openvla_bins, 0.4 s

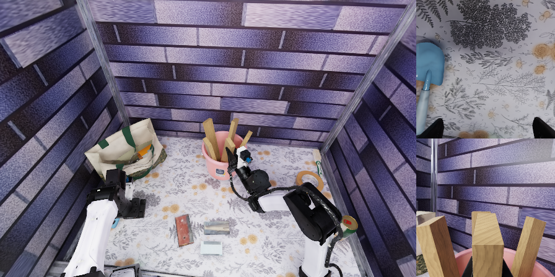R 93 44 839, -45 -82 35, 89 -37 29, 18. L -298 288 769, -4 51 86, 100 -4 7, 88. Camera 885, 1 -70 -71

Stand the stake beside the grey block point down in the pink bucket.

127 132 131 128 130 126 0 127 128 128 127 127 126 240
